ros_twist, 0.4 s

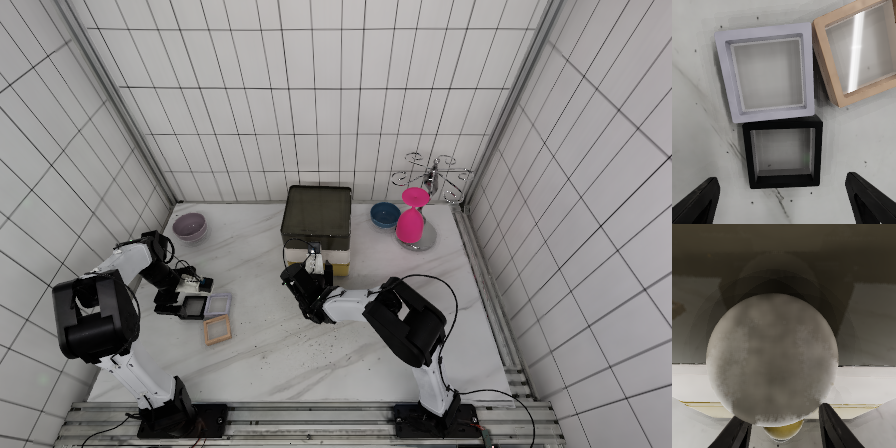R 395 -7 103, 91 -5 -42, -5 -100 1, 50. L 299 372 62, -1 -17 -99, -100 3 0, 91. Camera -127 -62 902, 65 0 -76, 0 -100 0

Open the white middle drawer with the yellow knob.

right_twist: {linear: {x: 0.000, y: 0.001, z: 0.001}, angular: {x: 0.00, y: 0.00, z: 0.00}}
right_gripper: {position: 0.046}
left_twist: {linear: {x: 0.000, y: 0.000, z: 0.000}, angular: {x: 0.00, y: 0.00, z: 0.00}}
left_gripper: {position: 0.092}
